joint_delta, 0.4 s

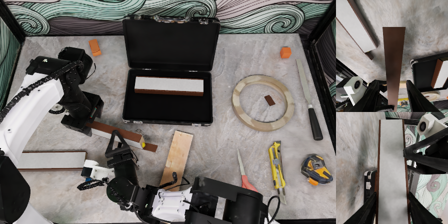R joints 74 130 65 56 59 -89, 275 145 116, 97 25 -6, 2 13 99, 58. L joints -12 102 87 -76 7 -82, 311 218 137, -4 -12 -99, 94 -34 0, 54. Camera -1 7 840, 45 0 -89, 0 -100 0

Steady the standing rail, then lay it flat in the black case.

R500500500500500500460 L494492475529502498501
